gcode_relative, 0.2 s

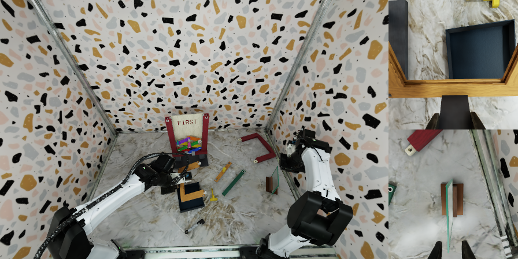R 315 -457 186, 19 -6 -98, -34 -94 0, 20. L 276 72 144, 24 -34 -91, -97 -14 -20, 29. Camera -43 -27 865, 68 0 -73, -2 -100 -2

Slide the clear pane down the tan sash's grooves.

T1 G91 G1 X3.3 Y0.1 Z-4.9 A-0.5 B-0.4 C-0.2 S19.9
T2 G91 G1 X1.1 Y-1.7 Z1.9 A-0.2 B-0.5 C-0.4 S17.7
